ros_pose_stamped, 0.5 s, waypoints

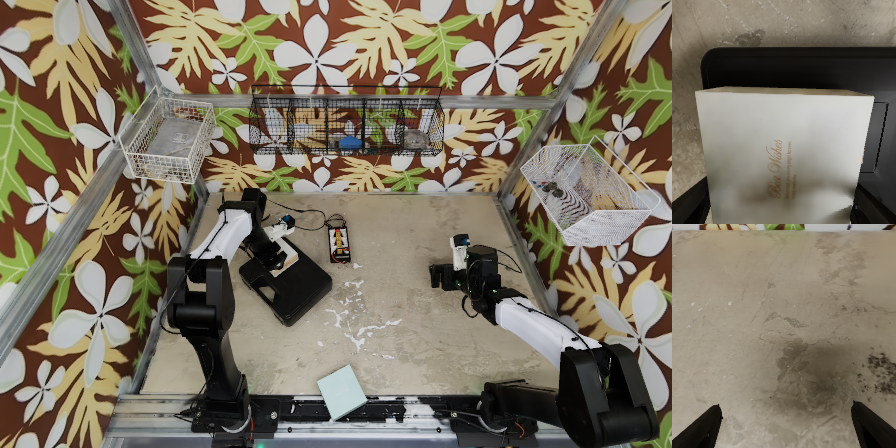R 352 -253 100, 75 10 -66, 10 -99 -5, 94. L 394 262 98, 14 -14 -98, -72 -69 -1, 94. Camera -117 67 883, 63 0 -78, 0 -100 0
right_pose: {position: {x: 0.3525, y: -0.2535, z: 0.1001}, orientation: {x: -0.909, y: -0.036, z: -0.412, w: 0.041}}
right_gripper: {position: 0.0943}
left_pose: {position: {x: 0.3937, y: 0.2616, z: 0.0981}, orientation: {x: 0.915, y: -0.392, z: 0.092, w: 0.036}}
left_gripper: {position: 0.0939}

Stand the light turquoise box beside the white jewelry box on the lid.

right_pose: {position: {x: 0.3527, y: -0.2534, z: 0.1002}, orientation: {x: -0.910, y: -0.036, z: -0.412, w: 0.041}}
left_pose: {position: {x: 0.3534, y: 0.2460, z: 0.1627}, orientation: {x: 0.952, y: -0.296, z: 0.056, w: 0.048}}
left_gripper: {position: 0.0946}
